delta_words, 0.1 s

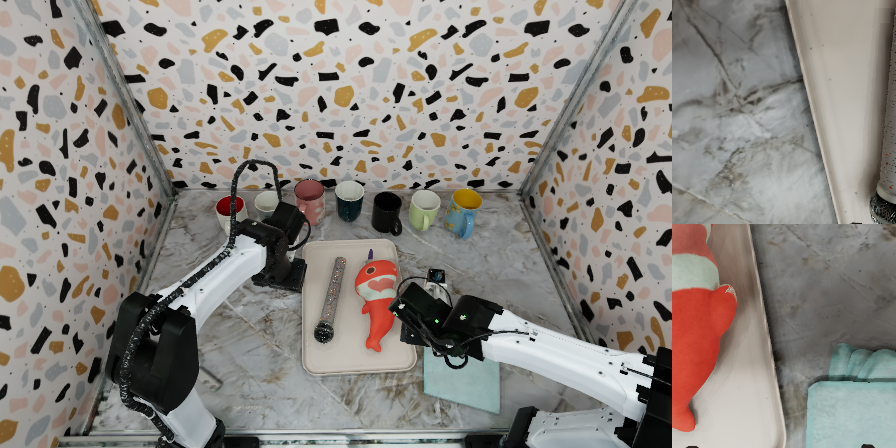R 198 745 345, 6 86 51, 99 0 -12, 67. L -109 746 448, 5 97 24, 98 0 -19, 59. Camera 882, 1 77 64, 100 -1 0

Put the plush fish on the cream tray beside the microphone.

R right 11 down 1 near 8 tipnear 1 ccw 2 open 1 L right 0 open 1
